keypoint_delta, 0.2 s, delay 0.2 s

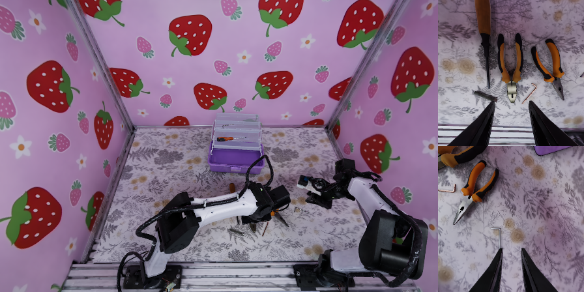R 368 800 385, -37 90 24, 42 -7 91, 29. L 127 797 308, 3 97 22, 99 -6 13, 53. Camera 880, 0 77 64, 100 1 0

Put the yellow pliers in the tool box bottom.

R508510479489494494486500486 L513508488486503511478494502
